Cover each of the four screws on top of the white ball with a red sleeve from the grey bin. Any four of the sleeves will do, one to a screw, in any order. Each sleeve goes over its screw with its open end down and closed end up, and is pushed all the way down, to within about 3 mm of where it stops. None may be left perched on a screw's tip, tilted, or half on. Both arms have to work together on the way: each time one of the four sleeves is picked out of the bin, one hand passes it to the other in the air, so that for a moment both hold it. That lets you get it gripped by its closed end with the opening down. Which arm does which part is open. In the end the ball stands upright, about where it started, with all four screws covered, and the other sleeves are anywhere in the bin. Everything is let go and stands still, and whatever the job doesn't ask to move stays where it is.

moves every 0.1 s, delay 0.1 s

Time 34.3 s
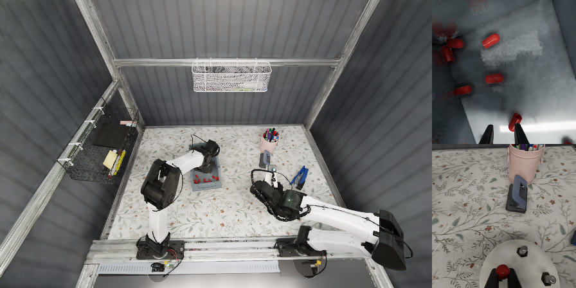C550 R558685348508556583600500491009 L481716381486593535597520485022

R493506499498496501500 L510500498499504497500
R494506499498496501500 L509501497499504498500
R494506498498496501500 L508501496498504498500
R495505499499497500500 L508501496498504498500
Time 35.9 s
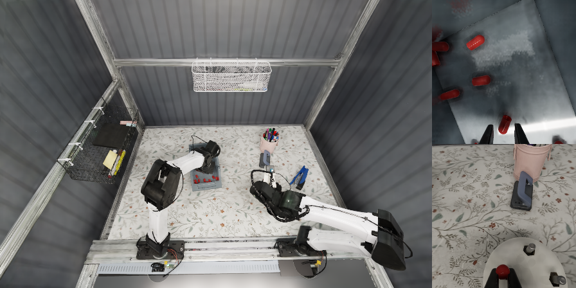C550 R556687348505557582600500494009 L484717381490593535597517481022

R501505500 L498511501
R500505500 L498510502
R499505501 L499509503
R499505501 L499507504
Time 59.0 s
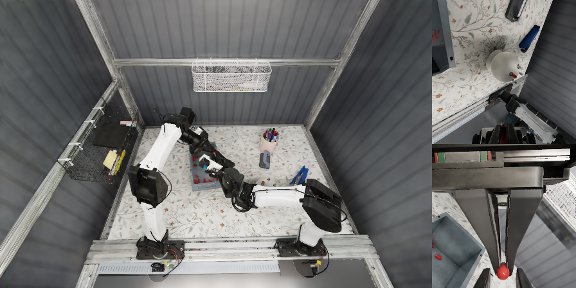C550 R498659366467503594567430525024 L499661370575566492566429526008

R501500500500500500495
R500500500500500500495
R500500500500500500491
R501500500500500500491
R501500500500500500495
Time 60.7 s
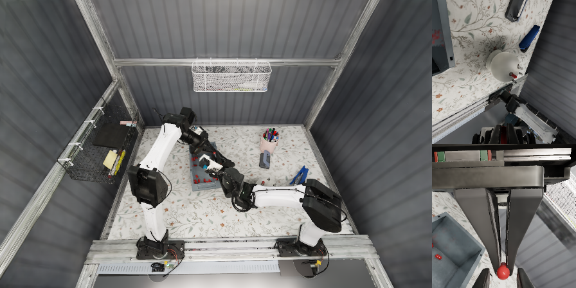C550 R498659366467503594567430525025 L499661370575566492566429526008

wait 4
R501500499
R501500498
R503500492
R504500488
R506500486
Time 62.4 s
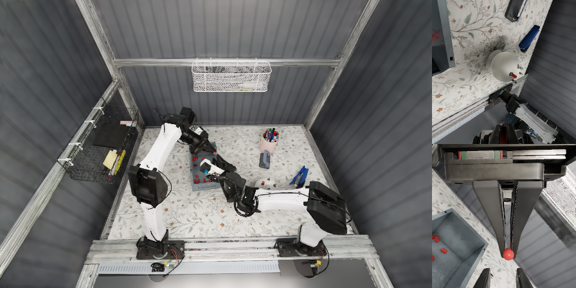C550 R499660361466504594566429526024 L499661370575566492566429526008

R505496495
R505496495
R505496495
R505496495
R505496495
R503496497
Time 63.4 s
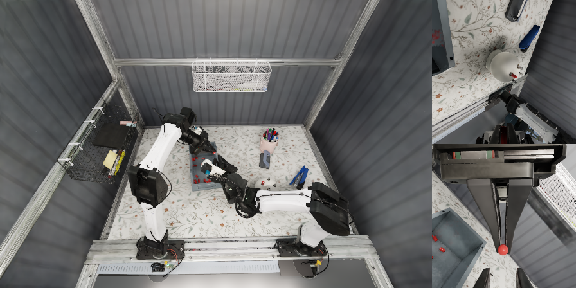C550 R500659360467503594567430525024 L499661370575566492566429526008

R499500502499501500500
R498500505
R497500507
R495500510498502500500
R494500512
R493501512
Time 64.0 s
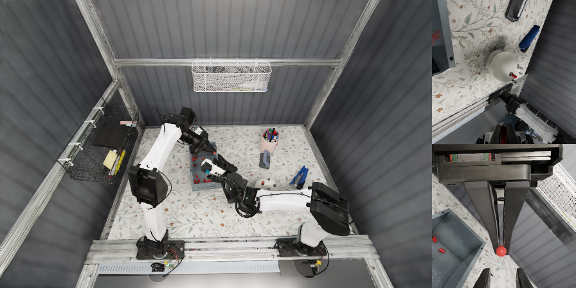C550 R500658361468502595568431525024 L499661370575566492566429526008

R494507512498502498500
R495511511498501496500
R495512509498501496500
R496510508498501497500
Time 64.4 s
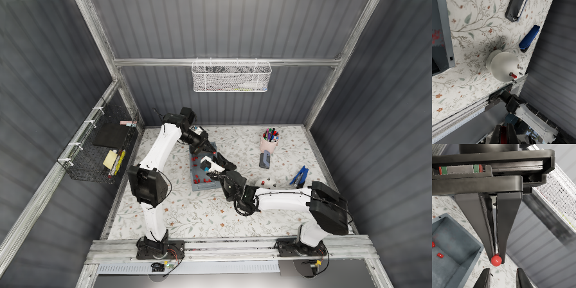C550 R499656362468502595569432524024 L499661370575566492566429526008

R495509507498501497500
R495509507498501497500
R497508506498501497500
R499505504
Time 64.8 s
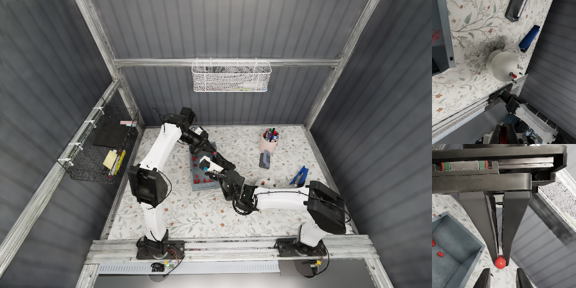C550 R498658363469503595568431525024 L499661370575566492566429526008

R500502502
hold
hold
hold
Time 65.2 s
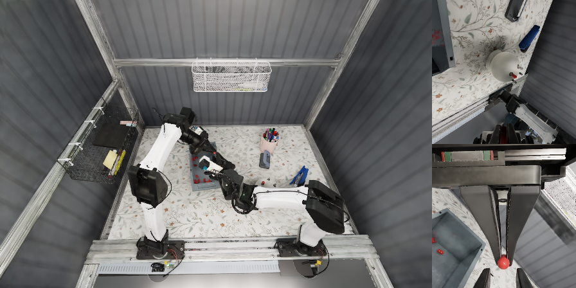C550 R498659364470505595567430525024 L499661370575566492566429526008

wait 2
R499499501
R499499503
R499499505
R499500506
R498501505
R497501503
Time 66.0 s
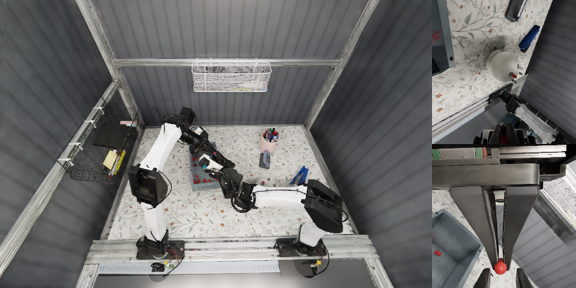C550 R499659366471505596568430524024 L499661370575566492566429526008

R497501501
R498500500
R498500500
R498500500
R498500500
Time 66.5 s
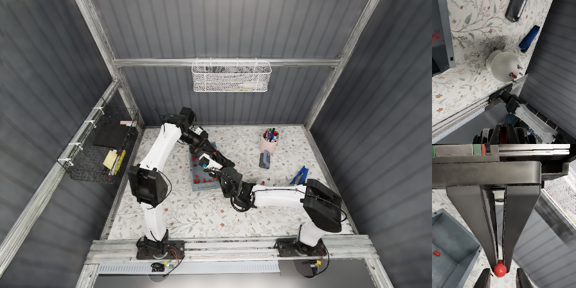C550 R498659366471505596568430524024 L499661370575566492566429526008

hold
hold
hold
hold
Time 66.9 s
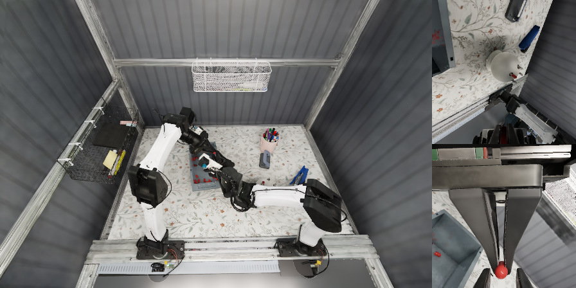C550 R498659366470505595567430525024 L499661370575566492566429526008

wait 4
R500501500
R499501501
hold
hold
hold
R500498500
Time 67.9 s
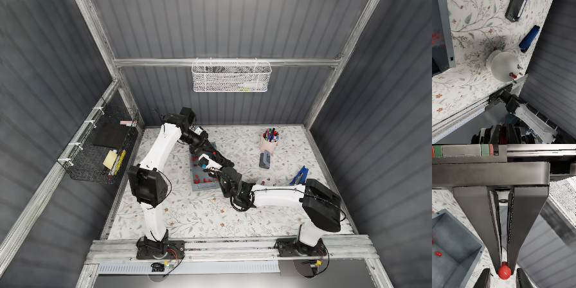C550 R497659366470505595567430525024 L499661370575566492566429526008

R500498500
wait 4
R500499500500500500495
R501499500500500500495
R501499500500500500491
R501500500500500500491
R501500500500500500495
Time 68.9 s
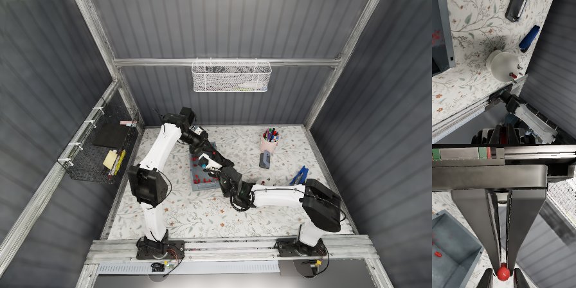C550 R497659366470505595567430525019 L499661370575566492566429526008

R501500500500500500495
R501500500500500500495
R500500500500500500506
hold
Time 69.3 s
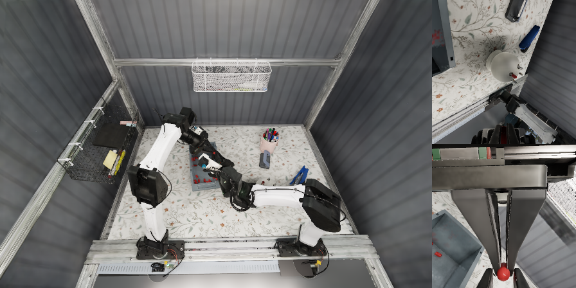C550 R497659366470505595567430525019 L499661370575566492566429526008

hold
R500500500500500500514
hold
R500500499500500500496
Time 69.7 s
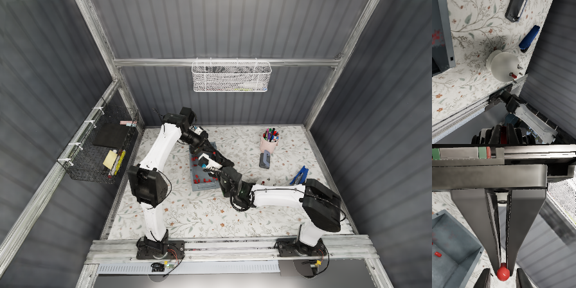C550 R498659367470505595567430525028 L499661370575566492566429526008

R500500499500499500491
R500500499500499500495
hold
hold
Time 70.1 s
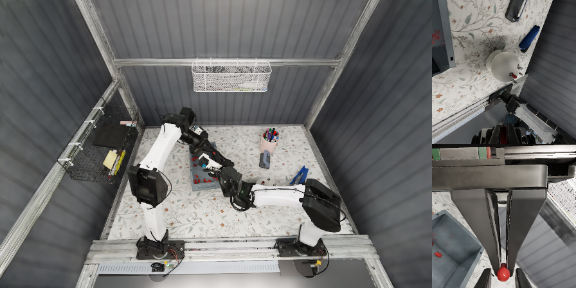C550 R497659367470505595567430525022 L499661370575566492566429526008

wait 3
R501500498
R501500496
R501500495
R501499494
R502498495
R502498496
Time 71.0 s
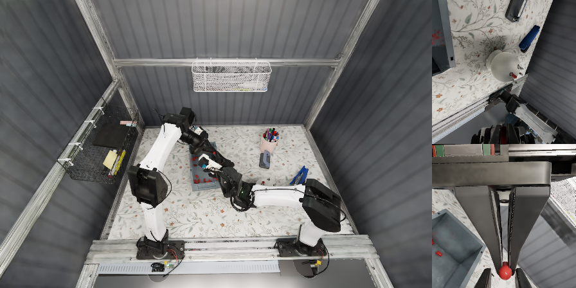C550 R497660366469505595567430525022 L499662370575566492566429526008

R501498496
R501498496
R500498496
R500498497
R500498497
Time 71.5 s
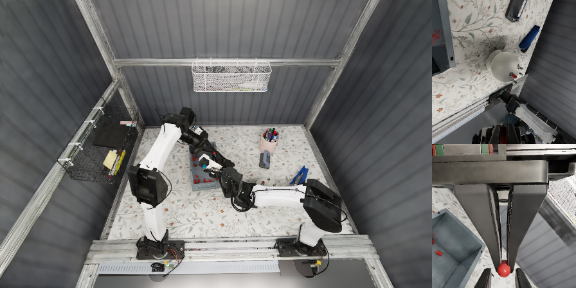C550 R498659366469505595567430526022 L499662370575566492566429526008

hold
hold
hold
hold
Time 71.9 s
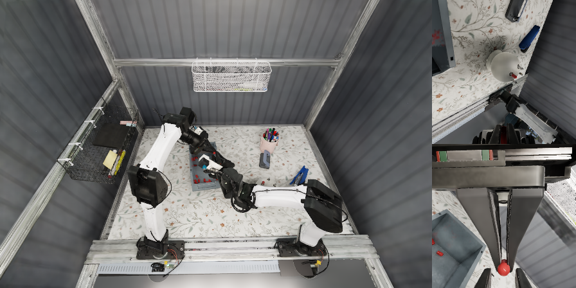C550 R498659365469505595567430525022 L499662370575566492566429526008

hold
hold
R500500500500500500495
R500500500500500500495
R500500500500500500492
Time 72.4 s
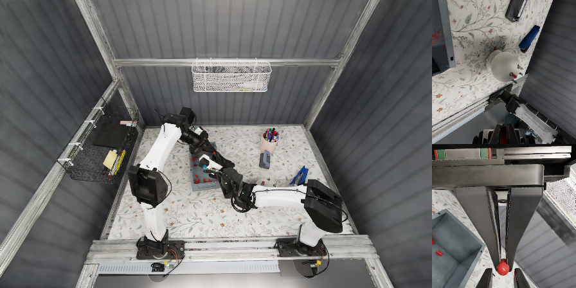C550 R498659365469505595567430525019 L499662370575566492566429526008

R499500500500500500494
hold
hold
hold
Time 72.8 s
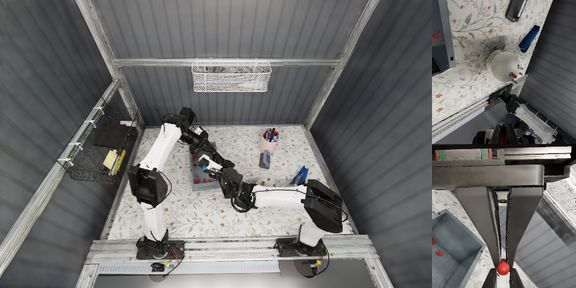C550 R498659365469505595567430525012 L499662370575566492566429526008

hold
hold
hold
R500500501
R500500502
R500499503
R500499503
R500499503
R500499503
R499499503
R499499503
R499499502
R498499501
R499499502
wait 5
R499502501
R499502501
R499502501
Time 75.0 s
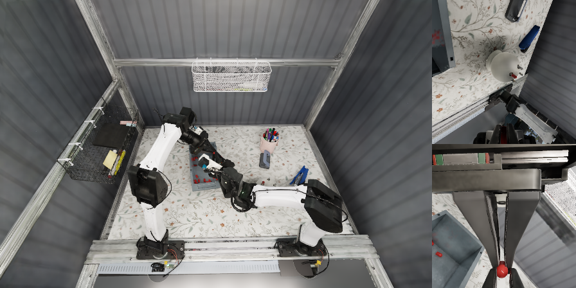C550 R498658366469505595567430525012 L499661370575566492565429526008

R499502501
R499502501
R499502500
hold
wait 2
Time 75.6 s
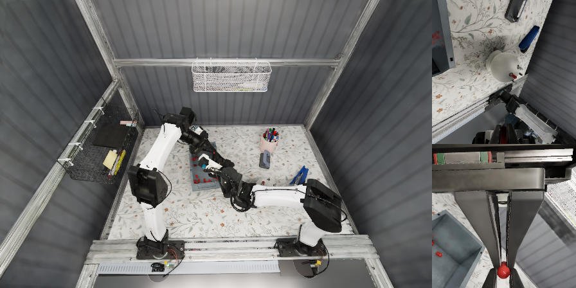C550 R497659366469505595567430525012 L499661370575566493565429526008

R500500500500500500495
R500500500500500500495
R500500500500500500495
R500500499500500500495
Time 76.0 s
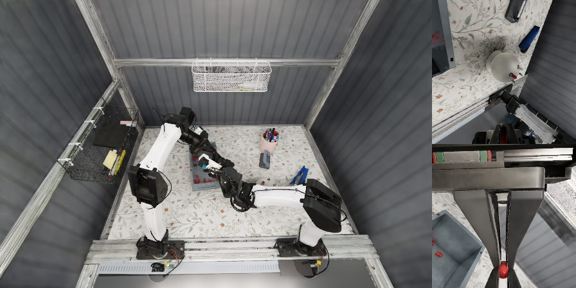C550 R497659366470505595567430525008 L499661370575566493565429526008

R500500500500500500495
R500500500500500500506
R500500500
hold
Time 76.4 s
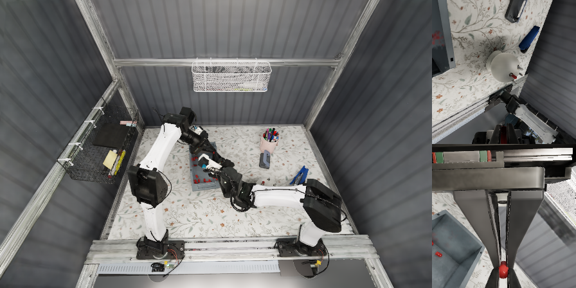C550 R497659366470505595567430525008 L499661370575566493565429526008

R500501500
L500500500500500500514
L500500500500500500510
R500500500 L501500500500500500505
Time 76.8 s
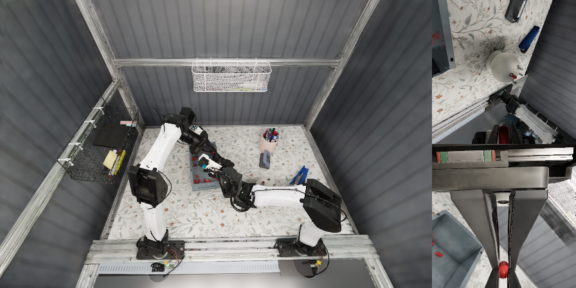C550 R497659366470505595567430525008 L499662370575566493566429526016

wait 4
L500500501
L499499502
R501499497 L496497503
R501499495 L494495503
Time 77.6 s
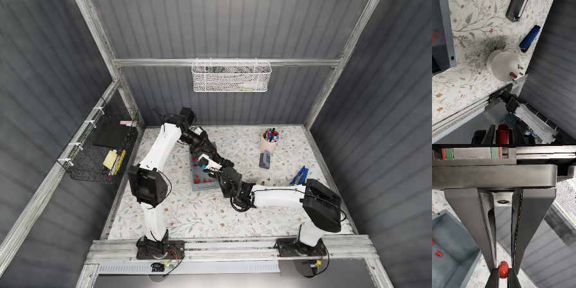C550 R497659366470505595567430525008 L499661370575566492566429527018

R508500489498500501500 L490496506502500503500
R515502483496500500500 L486498508503500506500
R533507479488499500500 L484508512507499512500
R547510477481498501500 L482519514509497518500
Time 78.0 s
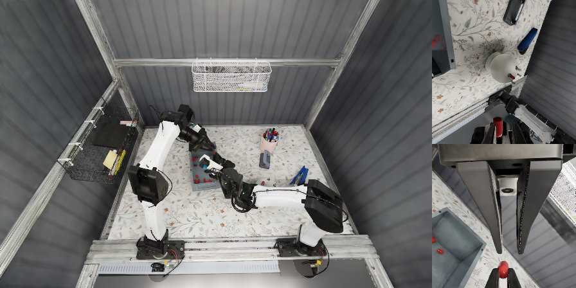C550 R499660365469507595567431527008 L497659372574567495566429525018

R560515480474497502500 L481528516512496523500
R566525482469496501500 L481532519515495526500
R569539483464496498500 L482532521518495528500
R567549479461494496500 L483526522520495528500
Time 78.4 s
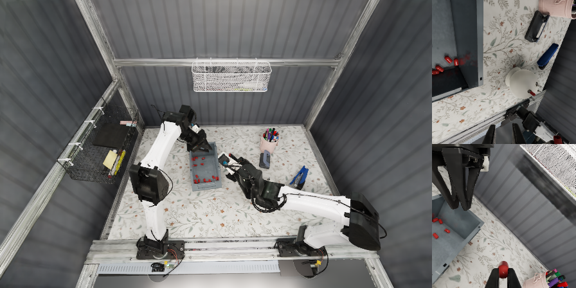C550 R518656361467522592571442539008 L492668376560580502578442522018

R564553475459492495500 L481520524523494528500
R564554471458491495500 L479519526524493528500
R562551468457491497500 L478518528524492529500
R560545465458490499500 L478517530524492529500
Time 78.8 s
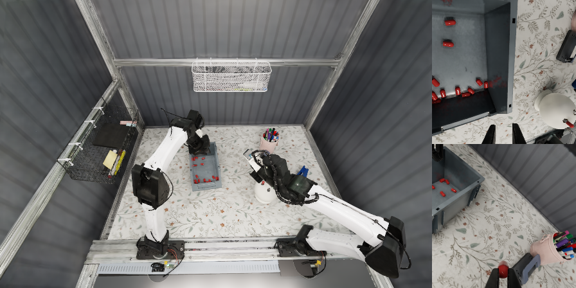C550 R542665360467551580571458556008 L490678380537592515591461516018

R555537464459488501500 L478516531524492528500
R551531462461486502500 L476515530525492528500
R533531464468485503500 L477510529524492526500
R516534468473484504500 L478505529524493525500
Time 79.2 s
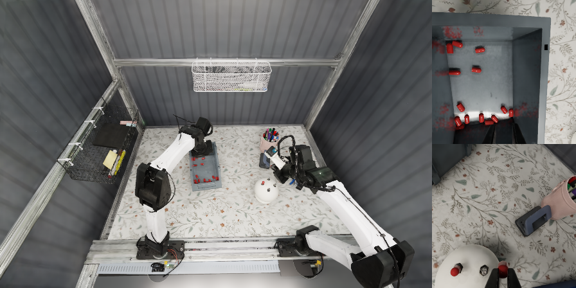C550 R565674358469575558574481565008 L487689385512595530598483514018

R498531473481485504500 L482497526521494520500
R490523480488488503500 L484495521518495516500
R490514484493491502500 L486493515513496511500
R493511486494494502500 L489493510510497508500
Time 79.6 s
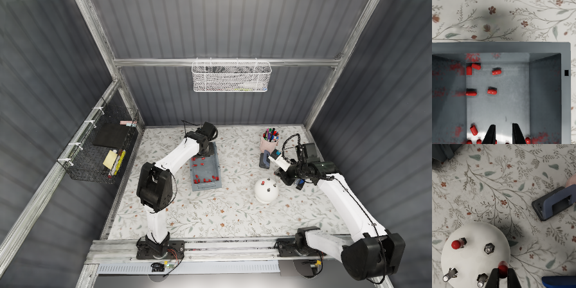C550 R568681355462582542568494573008 L484692390496590543599497516018

R495510487495495501500 L491492507507498506500
R495510487495496501500 L492492505506498505500
R496510487495496501500 L493492504505499505500
R496510487495496501500 L493493503505499504500
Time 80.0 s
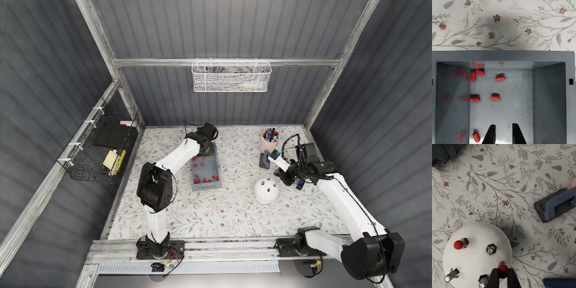C550 R567681354461582541567495574008 L483692392493588546598499518018

R497508488496497501500 L494493502504499504500
R498504491497498500500 L496494501503499502500
R498501495 L498492501
R499499497 L499494501
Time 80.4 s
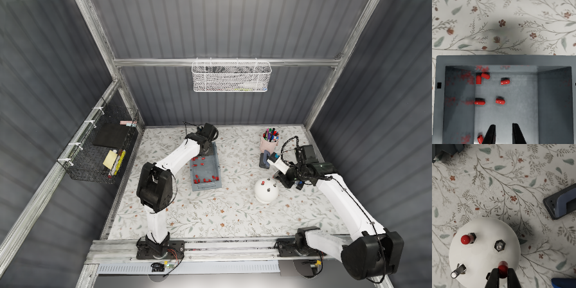C550 R567684352460584537565498576008 L481691392489587549598502518018

R499498499 L500497500
R500498500
hold
hold
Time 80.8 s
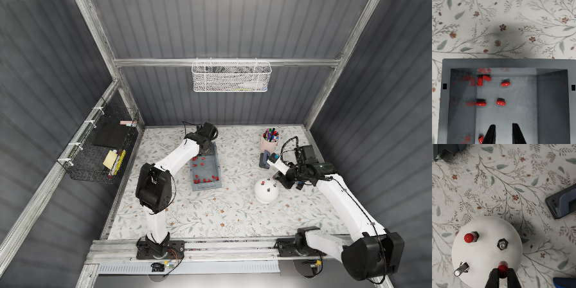C550 R567684351460584536565498576008 L481689392489586550598501519018

hold
hold
R498499502 L500513500503500501514
R496500504 L499524501507500501514
R494500506 L498536502511501502508
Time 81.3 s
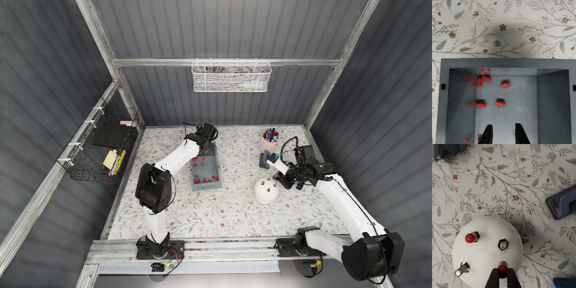C550 R566684351459584536564498577008 L481692392489586551598502519028

R494500509 L500535507516501502500
R495500511 L502528514519500500500
R498499512501503500500 L504511518518500499500
R499499512502504500500 L505504520516500498500
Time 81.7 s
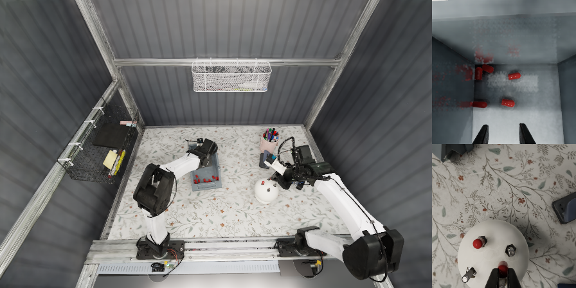C550 R563684350458584534562499578008 L479708388486582556598505517031

R500499512502504500500 L504503518514499498500
R500500512502503499500 L503510512510499499500
R501501511501503499500 L501514508507500500500
R501501510501503499500 L501514507505500500500
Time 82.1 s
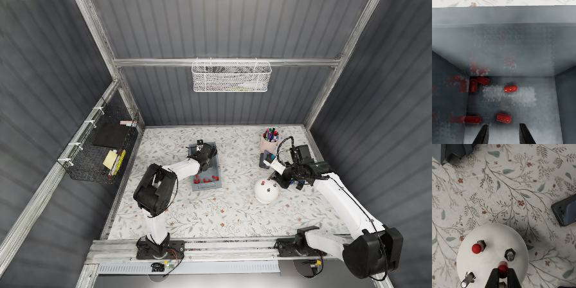C550 R563684351458584535563499578008 L480710391487575565598501518031

R501500509501504499500 L501514506503500501500
R501500509501504499500 L500516505
R502501509501503499500 L500518503
R503502509501503499500 L499521501
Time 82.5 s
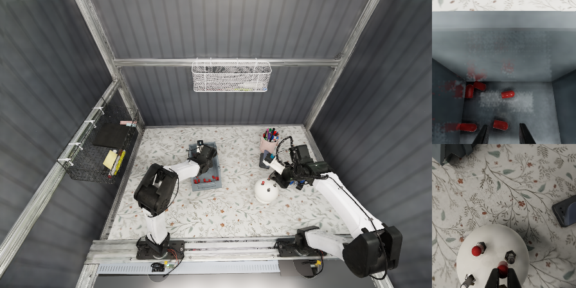C550 R562685352458584535563499578008 L480710393488572569598499518031

R503502507501503499500 L499522501
R502501506501503499500 L499520501
R503501505 L499516501
R502501505 L499514500
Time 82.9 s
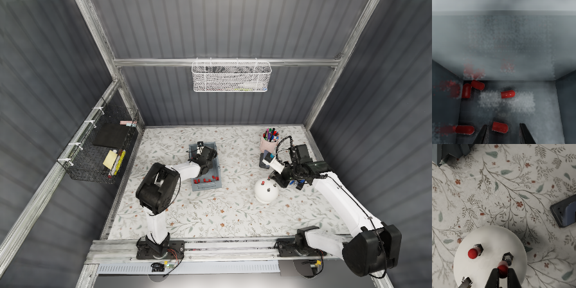C550 R562685353458584535563499577008 L480713393488572569598499518031

R502501504 L499513500
R502501504 L499513500
R502501504 L499514500
R501501503 L498512499
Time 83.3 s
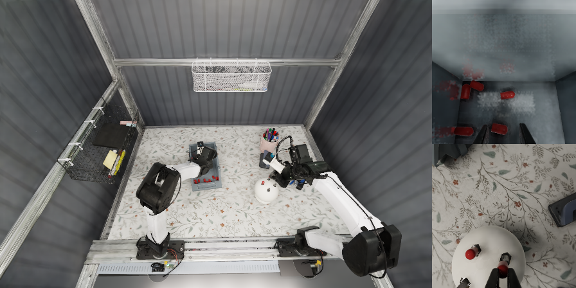C550 R563685353459584536564498577008 L480714393488572569598500518031

R501501502 L499507499
hold
hold
hold
